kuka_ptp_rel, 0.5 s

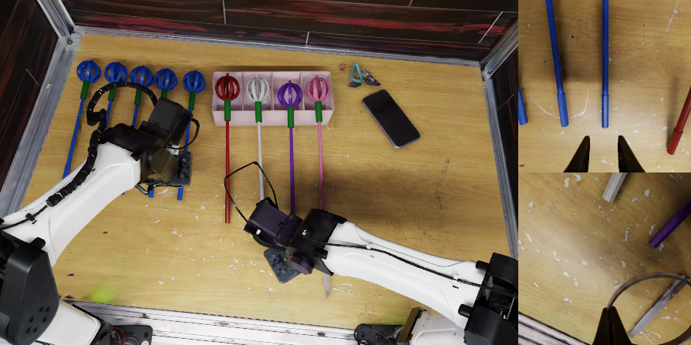R joints 58 90 58 -52 4 28, 158 -68 63, 11 5 -99, 51 -86 1, 3. L joints -25 96 70 -50 -6 -22, 327 173 92, 27 -1 -96, -4 -100 0, 26. Camera 1 6 846, 40 -2 -92, 0 -100 2

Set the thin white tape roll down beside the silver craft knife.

R: PTP_REL {A1 2.64, A2 2.03, A3 -2.92, A4 3.61, A5 0.02, A6 0.80}
R: GRIP(0.0)
L: GRIP(27.1)
